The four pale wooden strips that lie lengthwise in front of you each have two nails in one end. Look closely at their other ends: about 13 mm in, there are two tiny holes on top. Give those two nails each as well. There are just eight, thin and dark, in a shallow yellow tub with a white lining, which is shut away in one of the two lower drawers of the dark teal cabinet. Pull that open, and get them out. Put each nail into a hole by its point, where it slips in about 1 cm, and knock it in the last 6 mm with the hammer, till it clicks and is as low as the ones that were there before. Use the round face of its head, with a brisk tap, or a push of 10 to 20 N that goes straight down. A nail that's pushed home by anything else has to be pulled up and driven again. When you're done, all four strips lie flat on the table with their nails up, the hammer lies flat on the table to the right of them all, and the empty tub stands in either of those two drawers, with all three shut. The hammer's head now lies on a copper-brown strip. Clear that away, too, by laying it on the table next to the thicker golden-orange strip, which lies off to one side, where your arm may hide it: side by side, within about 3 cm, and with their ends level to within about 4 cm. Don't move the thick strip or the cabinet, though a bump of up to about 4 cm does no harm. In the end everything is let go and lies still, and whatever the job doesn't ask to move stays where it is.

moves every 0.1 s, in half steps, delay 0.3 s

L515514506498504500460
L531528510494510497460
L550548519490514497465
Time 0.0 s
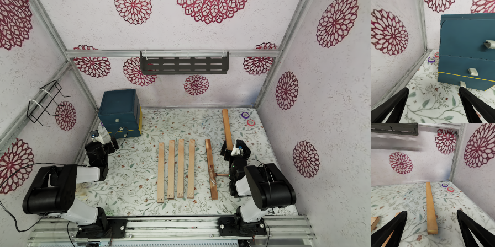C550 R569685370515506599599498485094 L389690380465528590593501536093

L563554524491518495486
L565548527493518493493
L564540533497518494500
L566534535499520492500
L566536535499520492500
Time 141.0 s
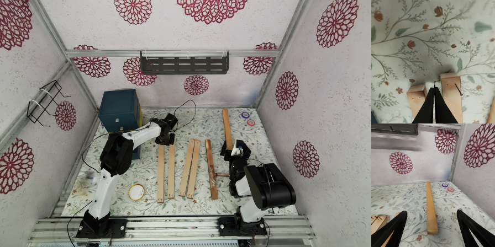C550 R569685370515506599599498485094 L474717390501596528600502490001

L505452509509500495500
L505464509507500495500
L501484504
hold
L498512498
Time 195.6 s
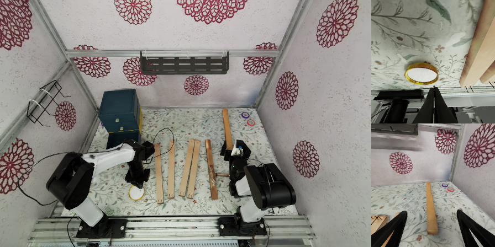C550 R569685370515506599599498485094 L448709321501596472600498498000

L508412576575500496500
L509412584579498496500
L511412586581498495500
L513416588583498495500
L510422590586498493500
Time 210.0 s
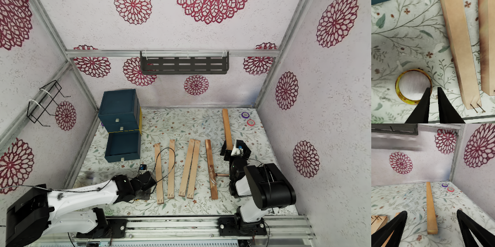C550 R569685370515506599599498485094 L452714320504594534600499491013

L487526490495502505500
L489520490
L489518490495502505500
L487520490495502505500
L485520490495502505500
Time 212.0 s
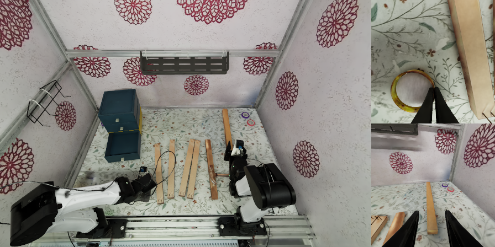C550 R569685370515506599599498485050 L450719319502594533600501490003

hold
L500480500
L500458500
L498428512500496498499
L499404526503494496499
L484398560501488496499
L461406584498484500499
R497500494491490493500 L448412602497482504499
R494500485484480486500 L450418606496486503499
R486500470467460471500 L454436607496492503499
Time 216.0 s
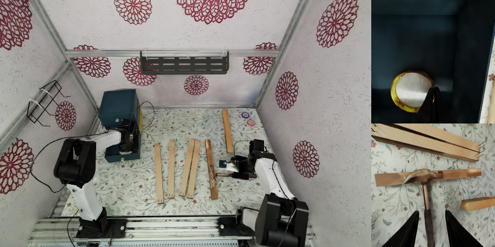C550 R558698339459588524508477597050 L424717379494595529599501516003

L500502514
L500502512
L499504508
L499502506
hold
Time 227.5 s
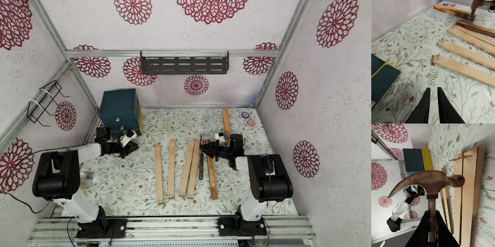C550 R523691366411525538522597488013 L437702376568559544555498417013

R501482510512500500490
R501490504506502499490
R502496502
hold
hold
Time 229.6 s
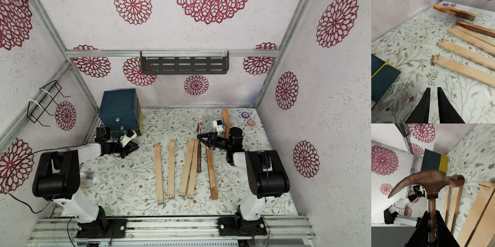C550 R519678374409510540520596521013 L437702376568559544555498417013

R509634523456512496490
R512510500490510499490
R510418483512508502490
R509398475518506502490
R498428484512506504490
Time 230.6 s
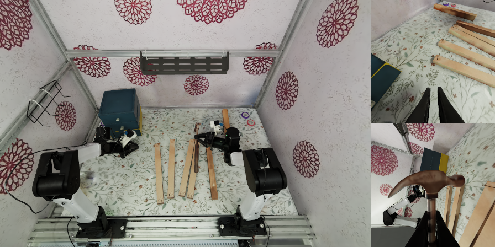C550 R516679375409510540520596520013 L437702376568559544555498417013

R507512511490510501490
R507512511490510501490
R507512509492510501490
R507510509492508501490
R505510507492508499490
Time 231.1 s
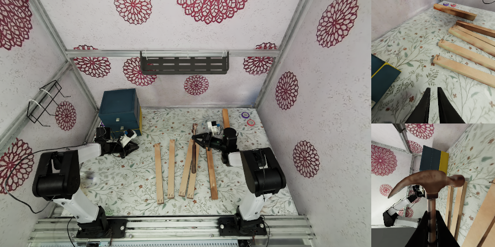C550 R513680374408511539519597518013 L437702376568559544555498417013

R503510504494504499490
R504510503
R502508498
R502508498
R500508498
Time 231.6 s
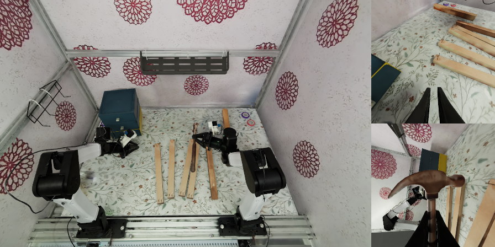C550 R514680375410512542520597515013 L437702376568559544555498417013

R500506498
R500504498
R500504498
hold
hold
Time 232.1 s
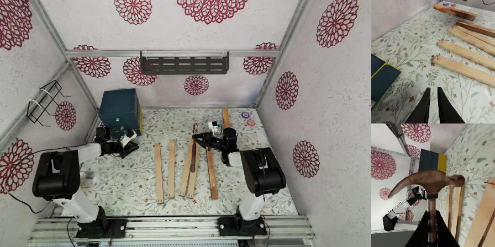C550 R514681375410512542520597514013 L437702376568559544555498417013

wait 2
R500530502494500499490
R497558506486500498490
R496632518468500496490
R494690529452500494490
R496596518476500497490
R498466502510500501490
R504418482510506501490
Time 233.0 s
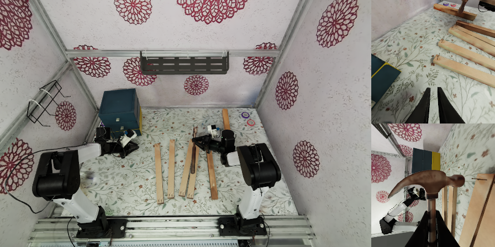C550 R514694376410519540521598502013 L437702376568559544555498417013

R505388478522502503490
R487388490526500505490
R472412496522500505490
R471480502504500503490
R479528509492500501490
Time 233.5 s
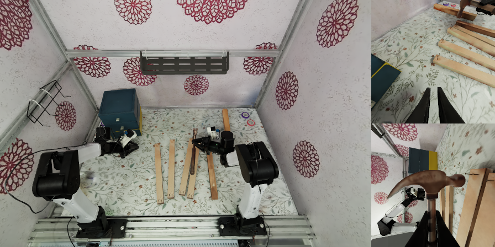C550 R514690376410517541521598506013 L437702376568559544555498417013

R490606527472502496490
R494676544457504492490
R498590530478504495490
R501470506508504501490
R505392493522506505490
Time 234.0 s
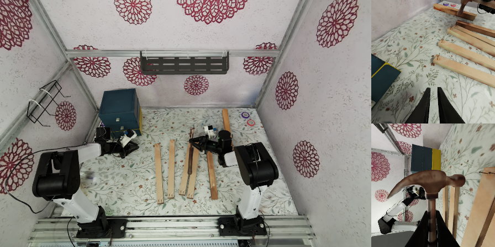C550 R510698377410521538522598499013 L437702376568559544555498417013

R504366486529504508490
R479384493525498507490
R458420495514496504490
R418458493504480501490
R386468495502464500490
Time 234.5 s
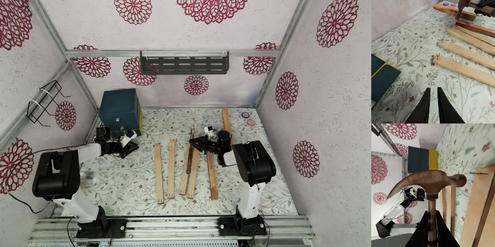C550 R510687376410515541520598508013 L437702376568559544555498417013

R389466501506460501490
R403480501508460501490
R446498497502474498490
R474506497500486498490
R490504499500494498490
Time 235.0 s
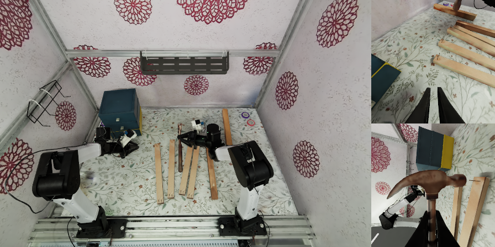C550 R493681375404514525518597514013 L437702376568559544555498417013

R494498503
R495496505
R495494505
R495494505
R496492503
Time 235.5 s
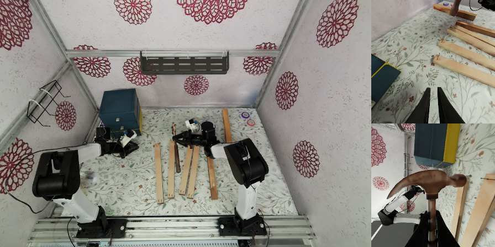C550 R488682374403515518518597514013 L437702376568559544555498417013

R498494502
hold
hold
hold
R496500501
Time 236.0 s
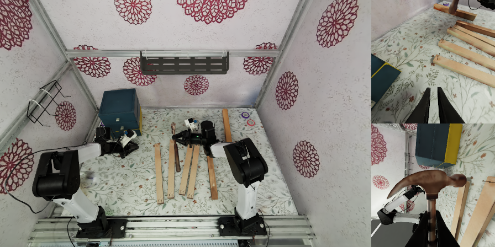C550 R488681375403514517517597517013 L437702376568559544555498417013

R490500501
R489528507494500499490
R489554509488500496490
R488628517473500490490
R487686524462500485490
R493594509481502493490
R502476488504502503490
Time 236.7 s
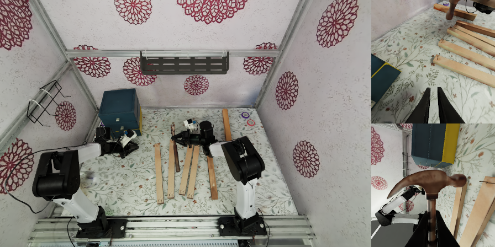C550 R487687376403516516518597513013 L437702376568559544555498417013

R510420473504506503490
R512388471511506506490
R491382479517504508490
R474398482515504508490
R473472488500504502490
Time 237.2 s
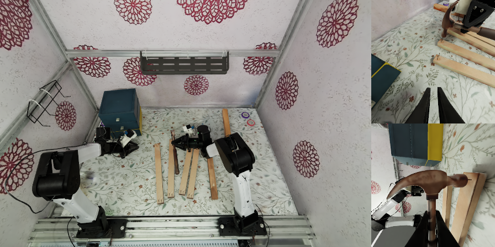C550 R486697377403519514521598508013 L437702376568559544555498417013

R480528497488504498490
R490610517475506491490
R492684531462506485490
R497604520477508491490
R506488497498506500490
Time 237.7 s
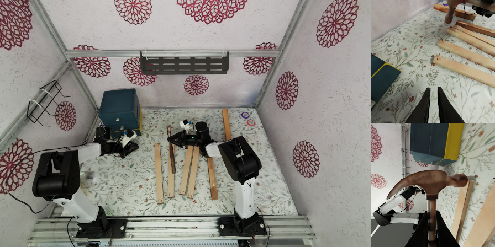C550 R481686374402516513517597515013 L437702376568559544555498417013

R516418484502510502490
R517388480509510505490
R496390485511506508490
R477414489509504505490
R450450479502496502490
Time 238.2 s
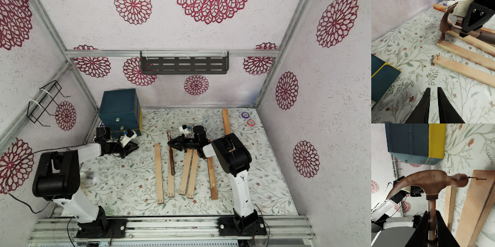C550 R481697376403519513520598509013 L437702376568559544555498417013

R426466466498486502490
R422470462500482502490
R434478465502482502490
R464494481498490500490
R487508492494496499490
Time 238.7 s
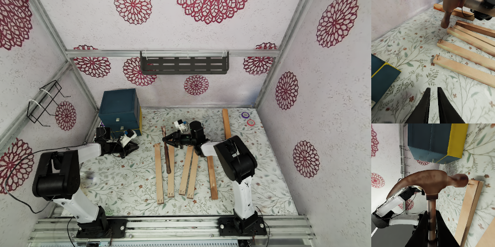C550 R473684372402515509516597516013 L437702376568559544555498417013

R502512502494502497490
R503506504
R503502504
R503500504
R501498504
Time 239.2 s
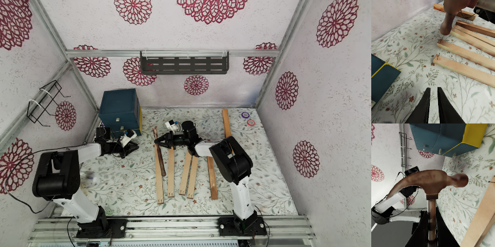C550 R466682368401514502514597518013 L437702376568559544555498417013

R501498504
R501498504
R501500504
hold
hold
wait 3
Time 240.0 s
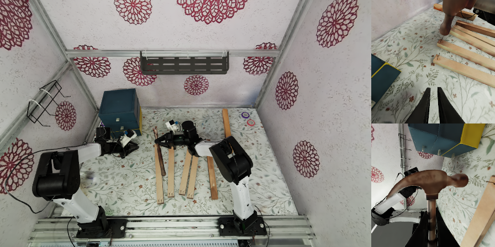C550 R466682369401515503515597517013 L437702376568559544555498417013

R501498496
R501496492
R501496492
R503496492
R501524496496500497490
R498550500491498495490
R493628509479498487490
R486698516468498480490
R493616507481498489490
R504494488500498500490
R511422477503502504490
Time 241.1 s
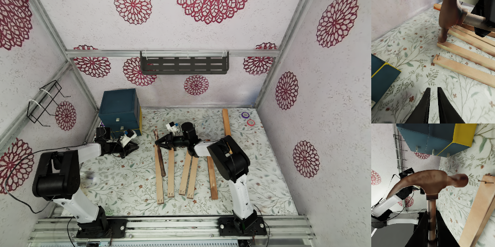C550 R465691370402518502518598512013 L437702376568559544555498417013

R513390476511502508490
R491382479517500512490
R470392480517500512490
R472462486505500505490
R475518493496498497490
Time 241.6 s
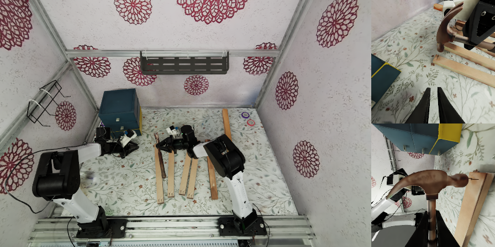C550 R465693370402518502519598511013 L437702376568559544555498417013

R479602505485498490490
R479678521474500482490
R489610509483500488490
R503502490498500498490
R511422479504502503490
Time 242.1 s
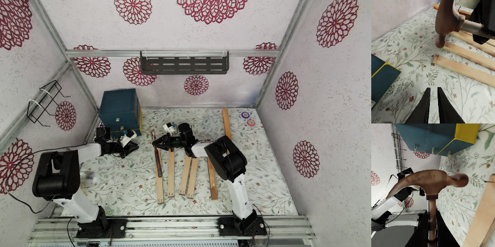C550 R461691370402517502517598512013 L437702376568559544555498417013

R513390476509502507490
R525384481513500510490
R538394487511500508490
R577432498507508505490
R614466509504518501490
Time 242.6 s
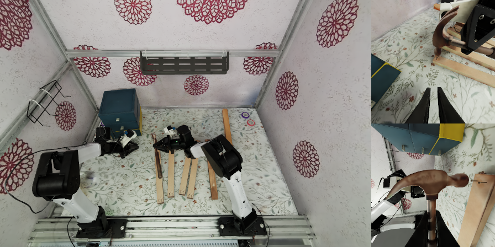C550 R462693370402519503519598510013 L437702376568559544555498417013

R641492517504528501490
R646494521508532501490
R641484521516532504490
R632472521522532505490
R609466516526526505490
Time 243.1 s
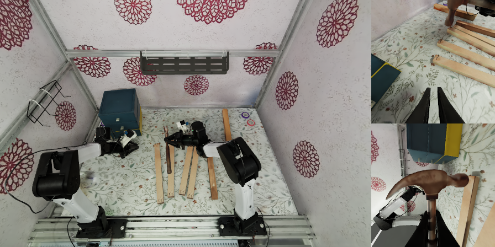C550 R481684373403518516519598508013 L437702376568559544555498417013

R587466513524520505490
R546468502522510503490
R517472492518502502490
R498476486516496502490
R494478485514494502490
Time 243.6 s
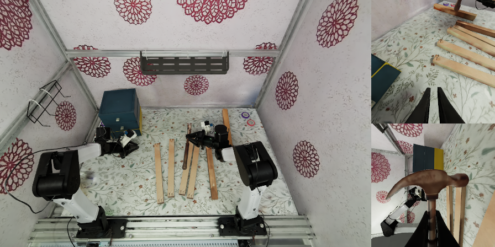C550 R507685379409517538520598506013 L437702376568559544555498417013

R494480485514494502490
R494482485512494502490
R494482485510496501490
R493484489510496501490
R495490493506496501490
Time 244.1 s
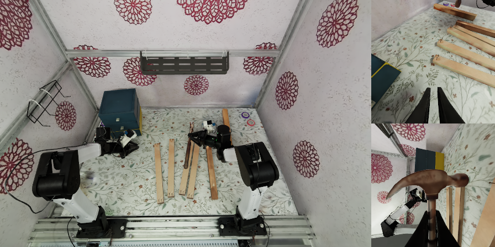C550 R508684380410515540520598508013 L437702376568559544555498417013

R498498498
hold
R502504502
R502504502
R502504502
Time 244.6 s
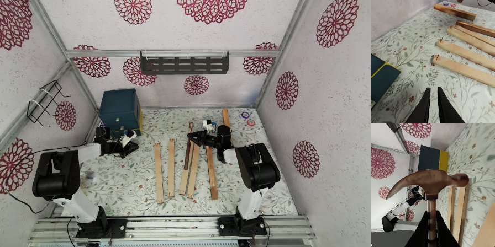C550 R507681378408512538519597514013 L437702376568559544555498417013

R502504502
R502504502
R502504502
R502504502
R502504502
R500504502
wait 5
R503528508494502497490
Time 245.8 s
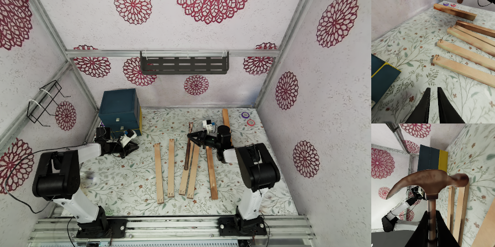C550 R507681378408512538519597513013 L437702376568559544555498417012

R504554515488502496490
R501630526471502494490
R495698536453500490490
R498610518474500495490
R503488494502500500490
R507420477512504504490
R506390473520502505490
